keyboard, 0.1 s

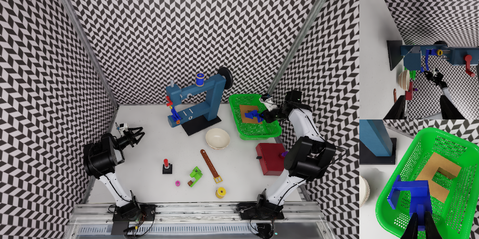R 461 681 576, -22 78 59, 89 -8 45, 12. L -230 731 503, 79 0 61, 0 -100 -1, 45. Camera 884, -1 78 63, 100 2 0

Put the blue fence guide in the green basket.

R> d4 f4 k1 x12
